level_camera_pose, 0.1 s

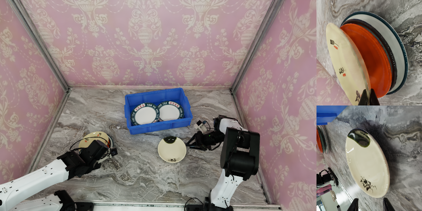R 154 818 393, -76 65 1, 65 76 -3, 31. L -318 802 342, -21 78 59, 23 63 -75, 4. Camera 886, -1 78 62, 100 1 0
R539705348424565501565576497031 L421700336479578559523563425004

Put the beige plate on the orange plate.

R539705348424565501565576497030 L421700336480578559523562425000
